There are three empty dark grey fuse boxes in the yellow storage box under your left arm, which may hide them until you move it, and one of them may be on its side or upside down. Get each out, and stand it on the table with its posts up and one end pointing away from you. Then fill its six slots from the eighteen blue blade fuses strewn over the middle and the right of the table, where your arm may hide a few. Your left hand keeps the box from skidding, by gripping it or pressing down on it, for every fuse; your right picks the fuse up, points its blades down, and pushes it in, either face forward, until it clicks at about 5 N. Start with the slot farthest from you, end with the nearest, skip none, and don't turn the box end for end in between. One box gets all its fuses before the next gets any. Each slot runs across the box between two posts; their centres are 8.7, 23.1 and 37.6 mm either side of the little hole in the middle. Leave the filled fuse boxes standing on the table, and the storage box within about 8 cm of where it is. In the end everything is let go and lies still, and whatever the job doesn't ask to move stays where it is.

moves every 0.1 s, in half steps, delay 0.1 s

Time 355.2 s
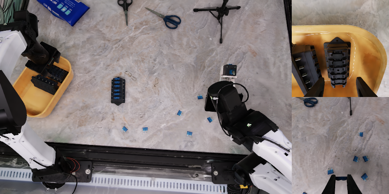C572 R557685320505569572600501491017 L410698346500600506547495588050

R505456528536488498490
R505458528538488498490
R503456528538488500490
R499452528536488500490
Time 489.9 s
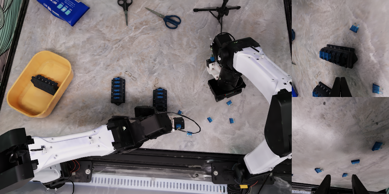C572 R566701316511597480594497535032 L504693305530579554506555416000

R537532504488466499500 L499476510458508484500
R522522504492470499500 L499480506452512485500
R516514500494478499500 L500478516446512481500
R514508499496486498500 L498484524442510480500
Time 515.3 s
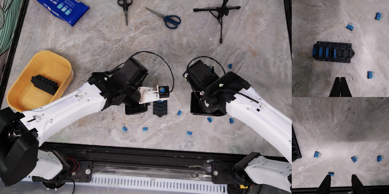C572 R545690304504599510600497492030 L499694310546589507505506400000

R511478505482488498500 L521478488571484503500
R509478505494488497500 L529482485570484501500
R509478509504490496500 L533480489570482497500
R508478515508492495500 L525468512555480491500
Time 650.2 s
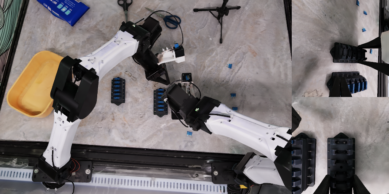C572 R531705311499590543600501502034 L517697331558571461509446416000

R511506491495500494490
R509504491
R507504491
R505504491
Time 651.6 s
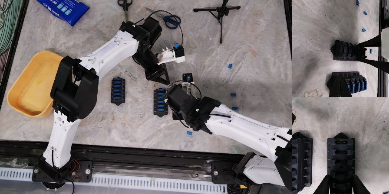C572 R532705311501590543600499501034 L517697331558571461509446416000

R502502498
R502502498
R502502498500500500523
R502502498500500500523
R496500504502500502516
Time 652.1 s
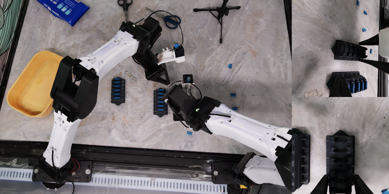C572 R533706309502592539600497502047 L517697331558571461509446416000

R484490520511500507500
R484490520511500507500
R484490518509500507500
R486488517509500505500
R489486515509500505500
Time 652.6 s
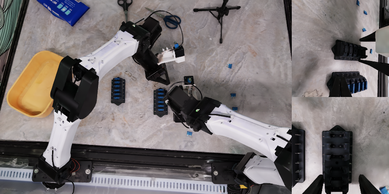C572 R534706308503592538600496502055 L517697331558571461509446416000

R491478513506500503500
R493470511
R495452509
R497434506
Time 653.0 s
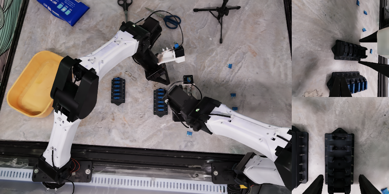C572 R533705309502592539600498502055 L517697331558571461509446416000

R503424490496506502500 L506500501
R509424473488510501500 L512502501
R518452442476518500493 L528508503
R526480413464524502493 L545512508
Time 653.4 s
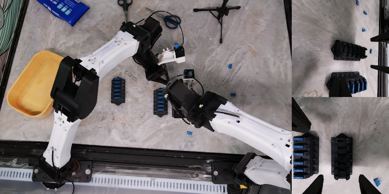C572 R532695309501592539600499500054 L517697330558571460509446416000

R527496423468522501495 L541510510
R520512420466522503489 L541510510
R514522422468522505489 L539508512
R511528425468522505495 L540508516504496498500
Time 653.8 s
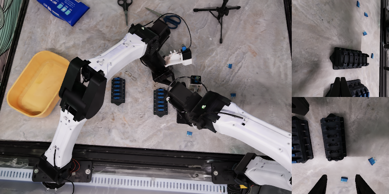C572 R535695300503597525599499490041 L523700330557571459508446416000

R511534433470520505500 L536510515
R507532447474520505500 L527510511
R506532455478518504500 L523508514
R503528466480514502500 L519506514
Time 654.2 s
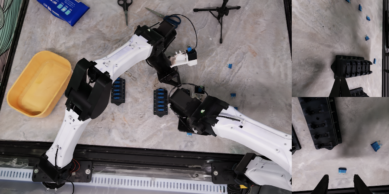C572 R536700292503599512598499482038 L527702330557571460508446416000

R501526472482512502500 L517504514
R500518478488510501500 L515502513
R500516482490508501500 L515504513
R502516484490508501500 L515506511
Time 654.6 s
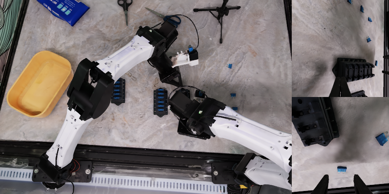C572 R536704289502600505597499478038 L529703330557571460509446416000

R503518486488508499500 L517508510
R505518485488508499500 L517508510
R505512487492508499500 L515506513
R505506489494506499500 L515506513
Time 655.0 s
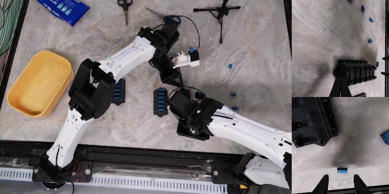C572 R536706287501600502597499476038 L530704330557571460509446416000

R505504489496506498500 L513502513
R505502491496504498500 L511500511
R505502491496504498500 L511498511
R505502491496504498500 L509498511
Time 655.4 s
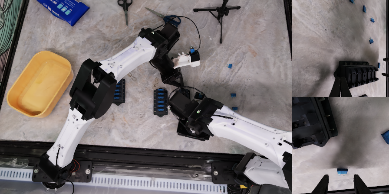C572 R536706287501600501597499475038 L530705331557571460509446416000

R505502491496504498500 L509500509
R505502491 L505500506
R505502493
R506500495
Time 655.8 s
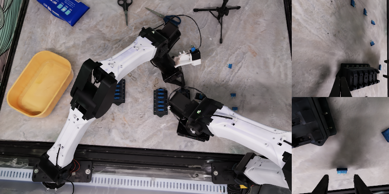C572 R536707287501600500596499474038 L531705332558571461509447416000

R504500498
hold
hold
hold
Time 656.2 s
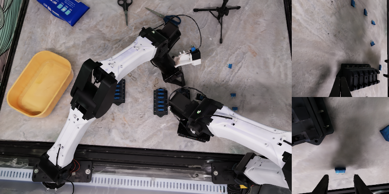C572 R536707286502600499596498473038 L531705332558571461509447416000

hold
L502500496
L501500494498500500500
L503500490496500500500
L505502487494502499500
L503504488494502499500
L503504486492502499500
L503504486492502499500
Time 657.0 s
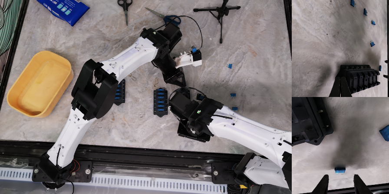C572 R537707286502600499596498473038 L532705331558571461509447416000

L501504488492502499500
L501504488492500499500
L499506488492500499500
L499506488492500499500
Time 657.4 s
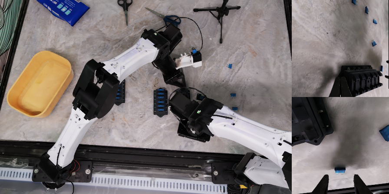C572 R537707286502600499596498473038 L532707331557571460509446416000

L499508486492500501500
L499512486490500501500
L497514486490502501500
L497510488492502501500
L497504490492500499500
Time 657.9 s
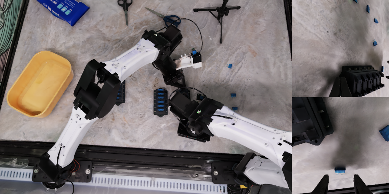C572 R537707286502600499596498473038 L532708330557571459510445417000

L495504488494500501500
L497504488494500501500
L497504488494500501500
L495504488494500501500
L491514491494500503500
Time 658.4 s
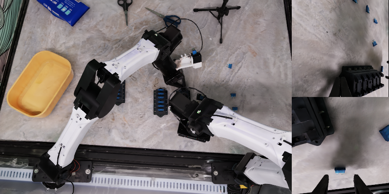C572 R537707286502600499596498473038 L532708330557571458509444418000

L487522495497500508500
L486522499499500510500
L482528502501500512500
L480532502501498514500
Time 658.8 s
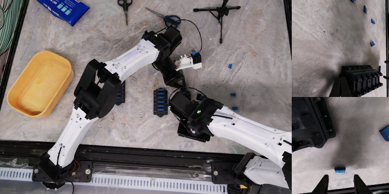C572 R537707286502600499596498473038 L533708329558569457508442419000

L476538502502498516500
L476540502502498516500
L472546503502498518500
L470550503502498520500
L470552503502498522500
L470552503502498522500
L470552503502498522500
L470552503502498522500
L470552503502498522500
L470552503502498522500
L470552503502498522500
L470550503502498522500
L470552503502498522500
L478528504503498514500
L488504505505500508500
L497480506506500499500
L505458510509500493500
L503450512511500493500
L500444516513500491500
L496424522517500486500
L493404529521500484500
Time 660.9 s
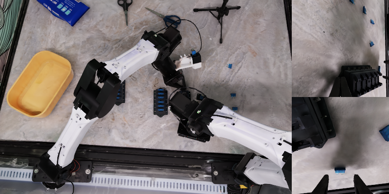C572 R537707286502600499596498473038 L532708329559568457508442419000

L497408526521500486500
L494422523517500490500
L495456513512498497500
L497480506508498501500
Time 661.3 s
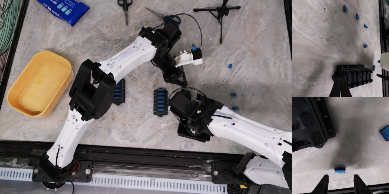C572 R537707286502600499596498473038 L533701330561568459506445417000

L498486504508498501500
L498490504508498503500
L501492508508496503500
L503490508508498501500
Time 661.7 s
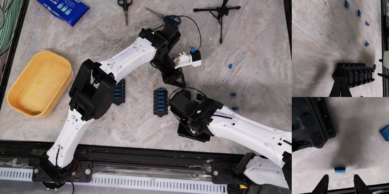C572 R537707286502600499596498473038 L531703329560569459508444417000

L505494506508498501500
L504494504506498501500
L504498504506498503500
L504498504506498503500
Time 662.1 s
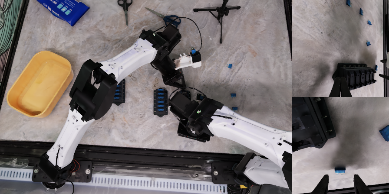C572 R537707286502600499596498473038 L532704329559570459509444418000

L503496506506498501500
L503496508506498501500
L501494510506498501500
L501492510508498499500
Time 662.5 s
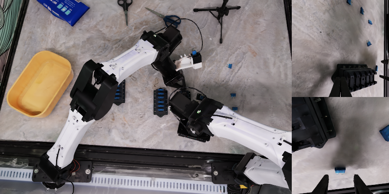C572 R536707286502600499596498473038 L532705328558570459510444418000

L501492510508500499500
L501492510508500499500
L503488510506500499500
L503486508506500499500
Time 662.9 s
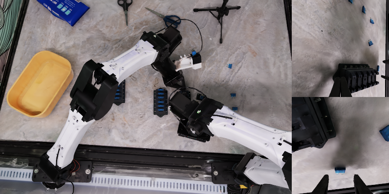C572 R536707286502600499596498473038 L532706328558571460510445417000

L505484508
L505486506
L504486504
L502490500
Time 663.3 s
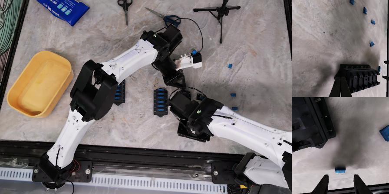C572 R536707286502600499596498473038 L532705329558572461511446416000

L500492500
L500492500
L500492498
L500494498
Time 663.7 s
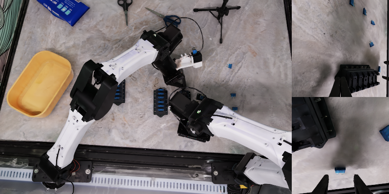C572 R536707286502600499596498473038 L532705330558572462510447416000

L500494498
L500494498
L500494500
L500496500
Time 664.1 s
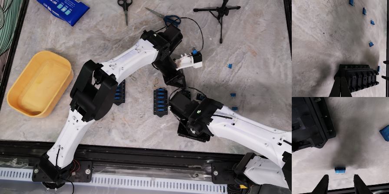C572 R536707286502600499596498473038 L532705329558572461511446416000

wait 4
L502504496
L503506494498500498500
L503510492496500498500
L503516490494502499500
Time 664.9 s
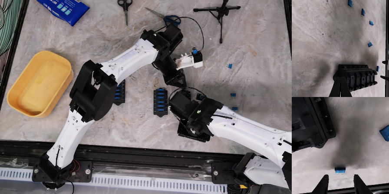C572 R536707286502600499596498473038 L532704329558572461510447416000

L501522490492500501500
L499526490492500501500
L499530492492500501500
L499536490490500503500
L499534490490500503500
L499534490490500503500
L499534492490500503500
L499534492490500503500
L499534492490500503500
L499534492490500503500
L495540492492500505500
L491542495495498507500
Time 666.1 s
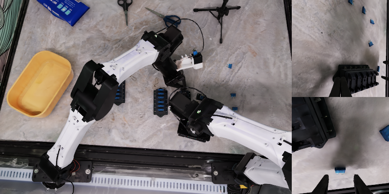C572 R536707286502600499596498473038 L532706328557572460510445417000

L492526499496498504500
L490526499499498508500
L486532499499498510500
L482536502499498512500
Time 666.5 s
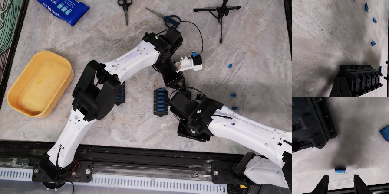C572 R536707286502600499596498473038 L532708328557571459511444418000

L482540500499498512500
L478544502499498514500
L474550503500498516500
L474552503500498518500
L474552501500498518500
L474552501500498518500
L474552503500498518500
L474552503500498518500
L474552503500498518500
L476550500500498516500
L476548500500498516500
L476550500500498516500
R500502500 L476550500500498516500
R500504500 L476550500500498516500
R498510500 L476550500500498516500
R498516500 L476550500500498516500
R500518500 L476550500500498516500
R502520498 L476550498500498516500
R506518495 L476548498500498516500
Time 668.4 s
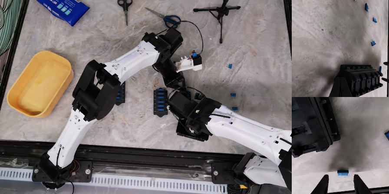C572 R535708287501600500596499473038 L532708328557571459511444418000

R507516493 L476550498500498516500
R509514493 L476550500500498516500
R509512493 L476550500500498516500
R509510491 L476550500500498516500
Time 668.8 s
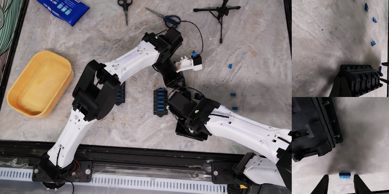C572 R535709288500600501596500473038 L532708328557571459511444418000

R511510491 L476550500500498516500
R511510491 L476550500500498516500
R509508493 L476550498500498516500
R506504495 L476548498500498516500
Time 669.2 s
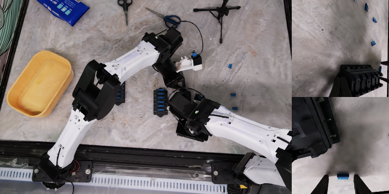C572 R536710287501600500596499473038 L532708328557571459511444418000

L476550498500498516500
L476550500500498516500
L476550500500498516500
L476550500500498516500
R500500500500498500471 L476550498500498516500
R500500500500498500471 L476550498500498516500
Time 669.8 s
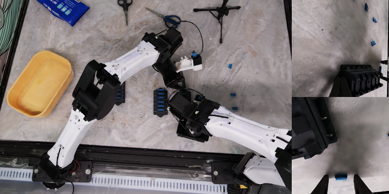C572 R536710287502600499596498473032 L532708328557571459511444418000

R500500500500498500485 L476550500500498516500
R500500500500500500494 L476550500500498516500
R500500500500500500494 L476550500500498516500
R500500500500500500493 L476548500500498516500
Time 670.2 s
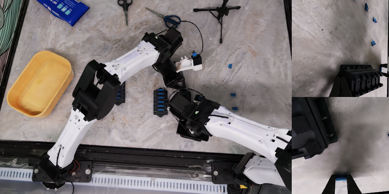C572 R536710287502600499596498474017 L532708328557571459511444418000

R500490500 L476550500500498516500
R502482500500500500504 L476550498500498516500
R510458499 L476550498500498516500
R518436500500500500490 L476550498500498516500
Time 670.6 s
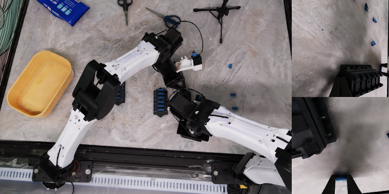C572 R537710286502600499596497474017 L532708328557571459511444418000

R528442503 L476550500500498516500
R540462502502498502504 L476550500500498516500
R544504494 L476550500500498516500
R537534490 L476550498500498516500
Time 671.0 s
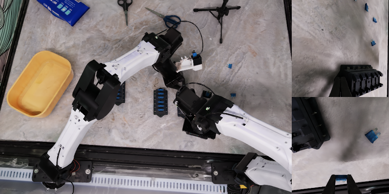C572 R541703288501600500596500472017 L532708328557571459511444418000

R521532492498496498490 L476550500500498516500
R504524504 L476548500500498516500
R493518511504496504504 L476550500500498516500
R493516509 L476550498500498516500
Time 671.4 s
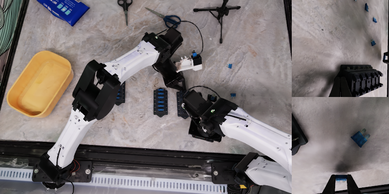C572 R546708286503600498596497473017 L532708328557571459511444418000

R495510507 L476550500500498516500
R495504507 L476550500500498516500
R496500504502500502490 L476550500500498516500
L476548498500498516500
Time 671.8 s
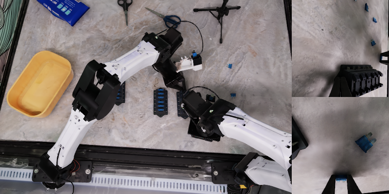C572 R545710286502600499597498474017 L532708328557571459511444418000

R498500502502500502504 L476550498500498516500
R498500502502500502532 L476550500500498516500
R498500502502500500532 L476550500500498516500
R498498502500500500519 L476550500500498516500
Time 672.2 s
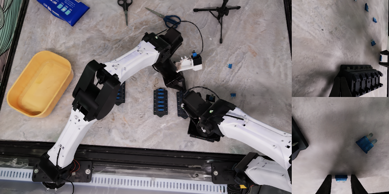C572 R545710286502600499597497474038 L532708328557571459511444418000

R494500503 L476550498500498516500
R494500503 L476550498500498516500
R494500503 L476550498500498516500
R494490503 L476550500500498516500
R494480503 L476550500500498516500
R492472503 L476550500500498516500
R492462505 L476550500500498516500
R494466503502486504500 L476550500500498516500
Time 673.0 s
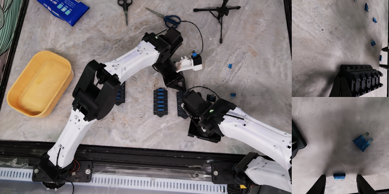C572 R546709286503600499597497474047 L532708328557571459511444418000

R496476500500474502500 L476548500500498516500
R498484498500462502500 L476550498500498516500
R498488498500456500500 L476550498500498516500
R496488502496470502500 L476550500500498516500
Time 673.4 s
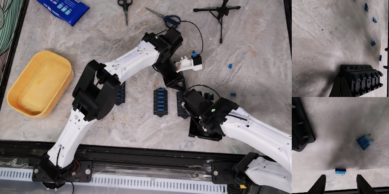C572 R545707286502600500599498485047 L532708328557571459511444418000

R496488502492486503500 L476550500500498516500
R496492504480504506495 L476550500500498516500
R496496504471516507495 L476550500500498516500
R496500502463524508492 L476550500500498516500
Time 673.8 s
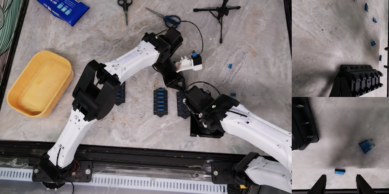C572 R546707288501600495600498490045 L532708328557571459511444418000

R494498499461526510494 L476550498500498516500
R491496495467522509495 L476550498500498516500
R489492491473516509500 L476550500500498516500
R489490489480508506500 L476550500500498516500
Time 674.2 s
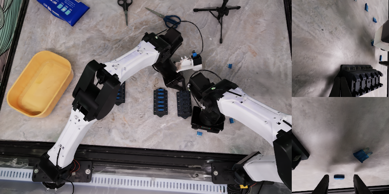C572 R547708290498598480597498477037 L532708328557571459511444418000

R491488489486504505500 L476548500500498516500
R493490491490502503500 L476548498500498516500
R495490490492502503500 L476550498500498516500
R495490492492502503500 L476550500500498516500
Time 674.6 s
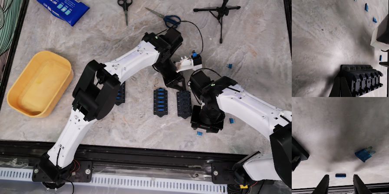C572 R546708289496597476597498475037 L532708328557571459511444418000

R495490492494502503500 L476550500500498516500
R495492494 L476550500500498516500
R498496496 L476550498500498516500
L476550498500498516500
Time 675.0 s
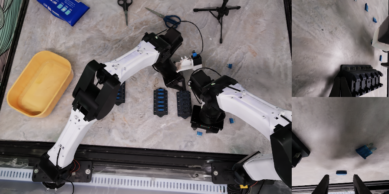C572 R545707289494596474597499474037 L532708328557571459511444418000

L476550500500498516500
L476548500500498516500
L476548500500498516500
L476550500500498516500
R500502500 L476550498500498516500
R500504500 L476550498500498516500
R500510498 L476550498500498516500
R500514496 L476548500500498516500
R500518498 L476548500500498516500
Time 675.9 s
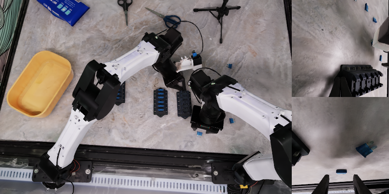C572 R545707288494596473597499474037 L532708328557571459511444418000

R502520496 L476550500500498516500
R502518496 L476550500500498516500
R502516496 L476550500500498516500
R502512496 L476550498500498516500
